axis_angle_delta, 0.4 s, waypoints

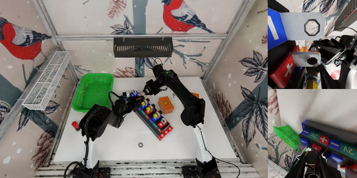R 475 -20 145, 14 55 -82, -68 -55 -48, 26. L 421 10 140, 60 -80 -2, 0 -2 100, 32. Camera -111 72 887, 64 -1 -77, -2 -100 0

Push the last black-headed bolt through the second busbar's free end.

right position: -0.3 0.6 -0.1; rotation: 0.65 0.04 0.76 2.8; gripper: 0.0
left position: 0.0 0.0 -0.3; rotation: -0.20 0.98 0.06 1.1; gripper: 2.2
